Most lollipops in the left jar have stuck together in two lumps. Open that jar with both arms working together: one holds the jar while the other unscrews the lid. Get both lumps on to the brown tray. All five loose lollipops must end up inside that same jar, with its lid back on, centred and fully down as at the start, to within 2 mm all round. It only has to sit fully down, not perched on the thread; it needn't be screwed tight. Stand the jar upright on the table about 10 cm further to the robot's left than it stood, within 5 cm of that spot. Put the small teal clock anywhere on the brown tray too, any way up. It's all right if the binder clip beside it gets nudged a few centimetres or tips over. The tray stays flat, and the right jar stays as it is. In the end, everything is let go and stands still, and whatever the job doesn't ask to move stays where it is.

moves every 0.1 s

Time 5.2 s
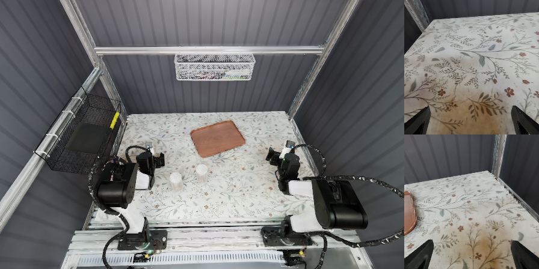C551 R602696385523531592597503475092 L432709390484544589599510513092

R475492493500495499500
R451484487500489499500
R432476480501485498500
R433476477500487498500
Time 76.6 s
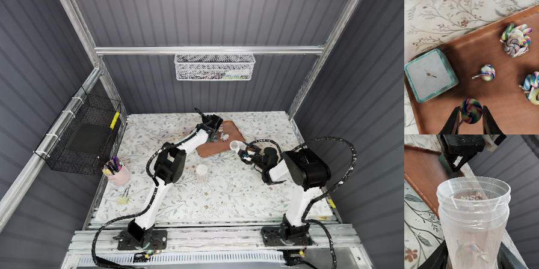C551 R552703396444520580545426550054 L511708419500580560600503496025

L507482505505501497500
L504494502
L503501500
L501503500
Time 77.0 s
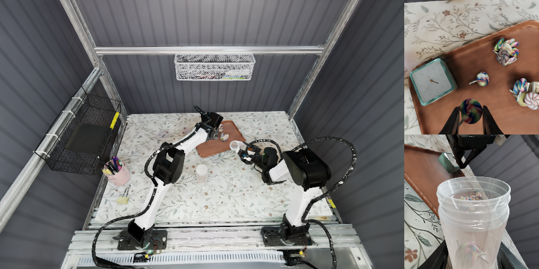C551 R552703396444520580545426550054 L512704420502578563600501496025

L500503500
L500503500
L501503500
L501503500
L500503500
L500504499
L500505499
L499505499
L508498487500510500500
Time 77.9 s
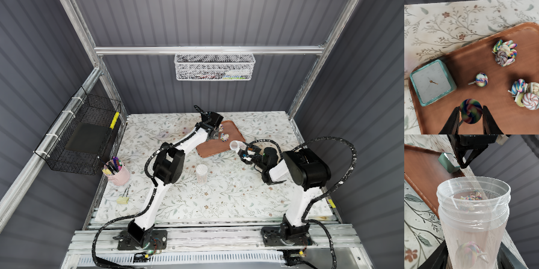C551 R552703396444520580545426550054 L513704421503577564600500495025

L516491476501519499500
L522483466502527498500
L527467467505531496500
L529456472509533493500
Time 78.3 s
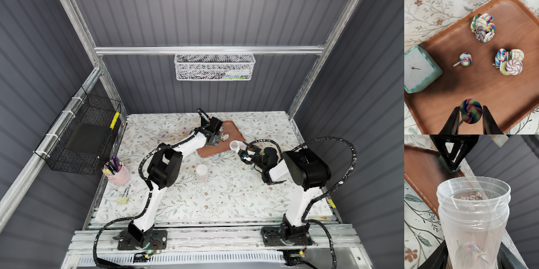C551 R552703396444520580545426550054 L518703409517579559596500472025

L528457473509533493500
L526465470507534494500
L526470468506534495500
L526473465505535496500
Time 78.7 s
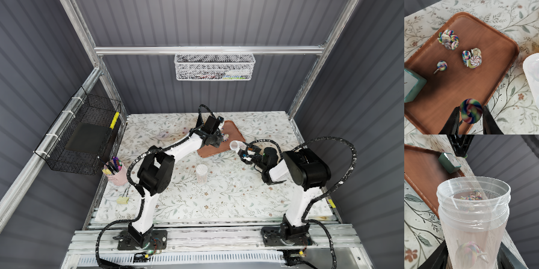C551 R552703396444520580545426550054 L525693401539574555583498444025

L526473463505535495500
L525471462505535495500
L524471460505535495500
L523472458505535495500
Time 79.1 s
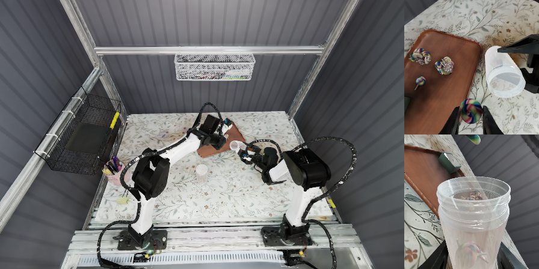C551 R552703396444520580545426550054 L532685391557570543561499421025

L522474456504536496500
L515482465502526497500
L508487477501517498500
L503488486501509498500
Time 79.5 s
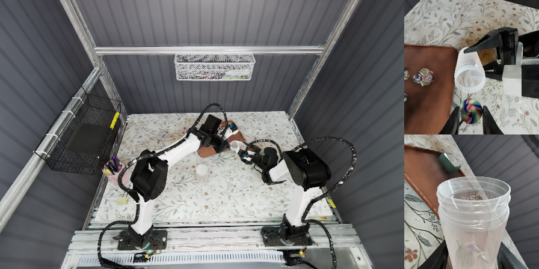C551 R552703396444520580545426550054 L537683382566569529541499409025

L501487492501505497500
L510498499501504497500
L519510505501503497500
L521514508501502497500
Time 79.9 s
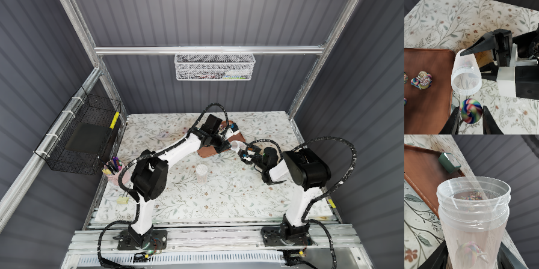C551 R552703396444520580545426550054 L539682382568567528538500408025

L520520510
L515524509
L513520509
L510512508
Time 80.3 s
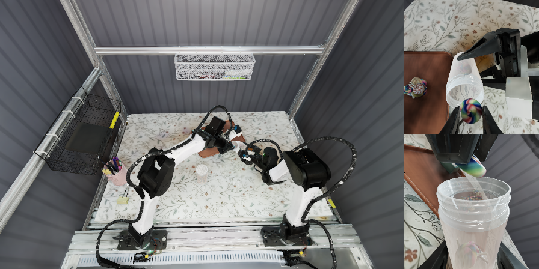C551 R552703396444520580545426550054 L543687383568568527537500407025

L508508506
L506506504
L505506504
L504508503
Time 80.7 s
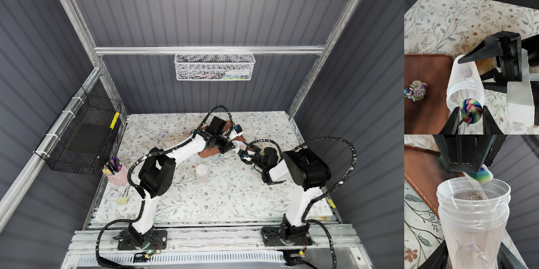C551 R552703396444520580545426550054 L544687384569567528537501407025

L504509503
L503509502
L502506501
hold
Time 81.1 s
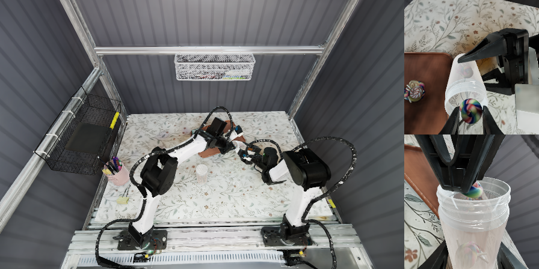C551 R552703396444520580545426550054 L544690385569567527537499407025

L501498500
L500498500
hold
hold
hold
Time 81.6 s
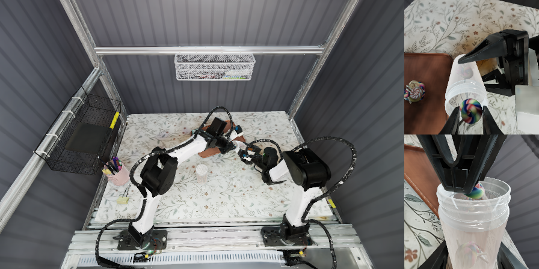C551 R552703396444520580545426550054 L545689385569567527538499407025

L500499499500500500514
L500499499500500500512
L500499499500500500507
L500499499
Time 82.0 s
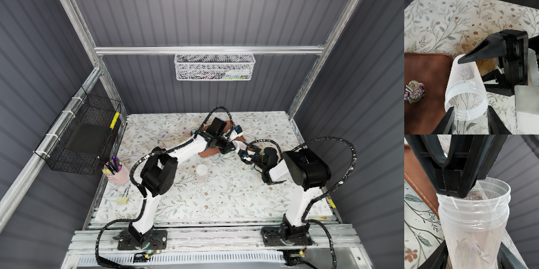C551 R552703396444520580545426550054 L545689385569567527538499407036

L482482491
L465466483
L459478506498489502500
L459492536498478504500
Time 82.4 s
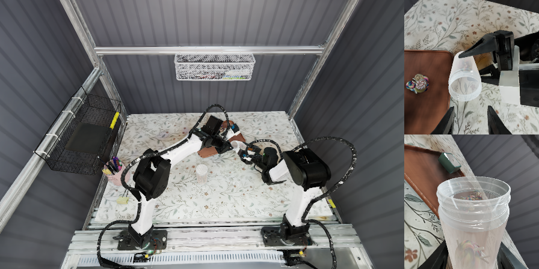C551 R552703396444520580545426550054 L539683384569566530541498409036

L464518561496470506504
L464540571493464509500
L464551572491462510505
L462550572490461510500
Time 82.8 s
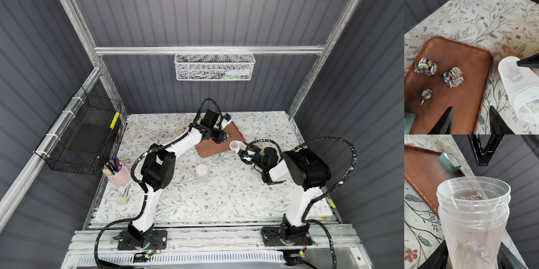C551 R552703396444520580545426550054 L532691406555570546566497425041

L460543572492460509500
L458539572492459509500
L464532547493470508500
L470529521493480508500
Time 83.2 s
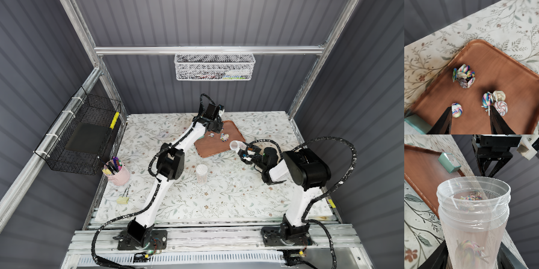C551 R552703396444520580545426550054 L526699429536573558586497450042

L475527498492489508500
L484519497495493506500
L488524500497495505500
L489531500497496505500
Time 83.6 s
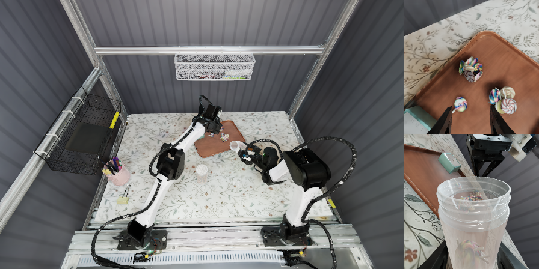C551 R552703396444520580545426550054 L524701428532575557589497454042

L489539500497496505500
L490542501498497505500
L491533502499497504500
L492523503500497504500
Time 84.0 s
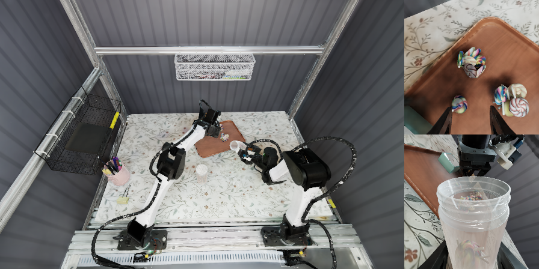C551 R552703396444520580545426550054 L523709428531577556589497454042

L492516503500497504500
L491515503500497504500
L491516502499497504500
L491516501499497504500
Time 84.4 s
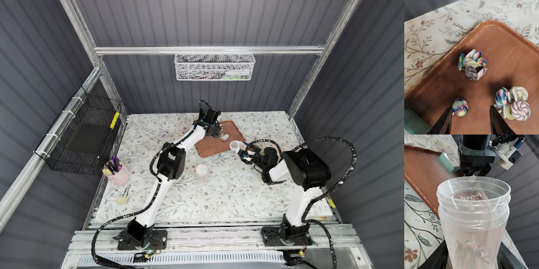C551 R552703396444520580545426550054 L523709429531576557589498455042

L491516500498497504500
L493513499498498503500
L495507500
L497502500
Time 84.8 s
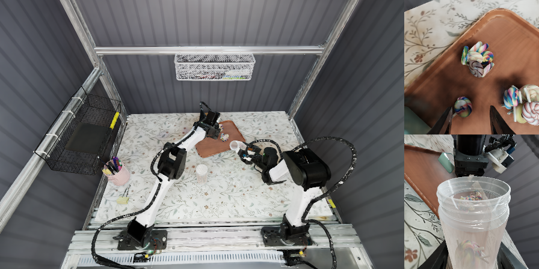C551 R552703396444520580545426550054 L522713429528578557590500456042

L498499500
L498499500
L498499500
L498499500
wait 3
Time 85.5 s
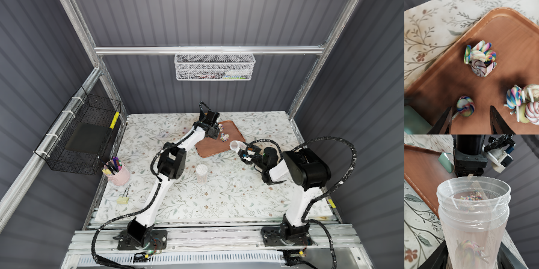C551 R552703396444520580545426550054 L521713429527578556590500457042

L501498499
L501498499
L501498500
L500503501
L499509502
L498514502
L498517502
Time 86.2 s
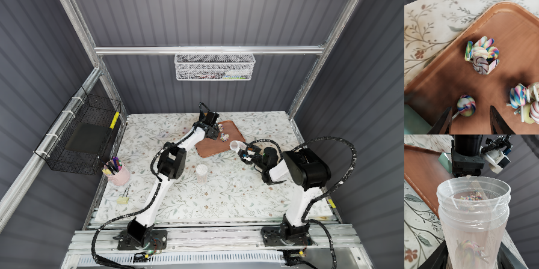C551 R552703396444520580545426550054 L520715428526579556590500457042

L499517503
L502516504
L503511504
L503508504
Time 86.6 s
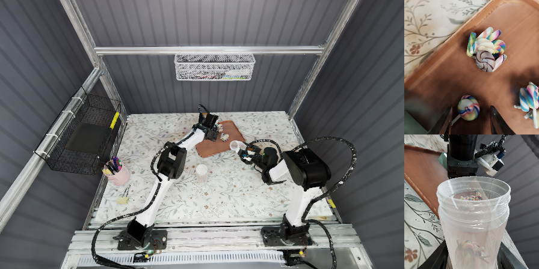C551 R552703396444520580545426550054 L519719429526579556590500457042

L503506503
L503504503
L503504502
L503504502
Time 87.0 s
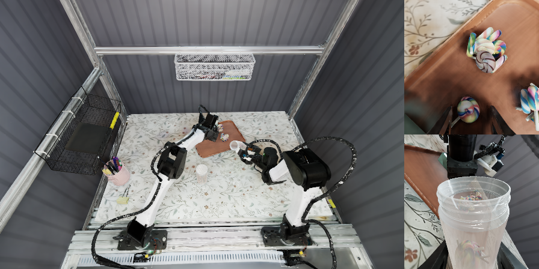C551 R552703396444520580545426550054 L520719429527578556590500457042

L502504502
L501504500
L500503500
L500503499
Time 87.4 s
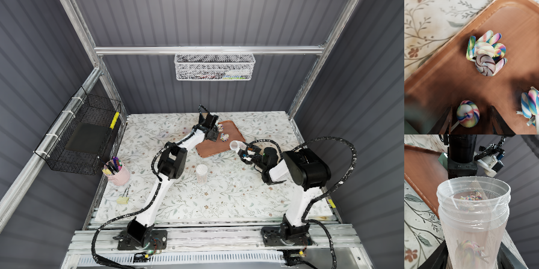C551 R552703396444520580545426550054 L520719430527577557590500457042

L499503498
L500503498
L499503498
L499503498
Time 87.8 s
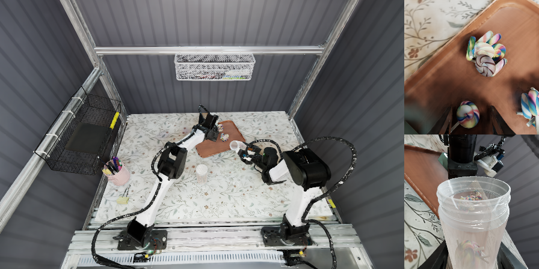C551 R552703396444520580545426550054 L520719430527577558590500457042

L499503498
L499503498
L499503498
L499502498499500501477
L499502498499500501477
L499502498499500501488
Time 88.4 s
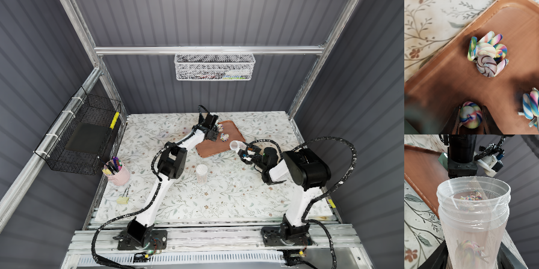C551 R552703396444520580545426550054 L520719430527577558590500457024

L500502497
L500493497
L500484498
L502458492499502500506
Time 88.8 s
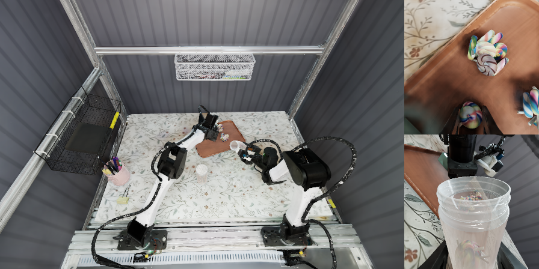C551 R552703396444520580545426550054 L519719429526578556590500457024

L504433488
L515421470503510498500
L526409455507518495500
L533406441509524493500
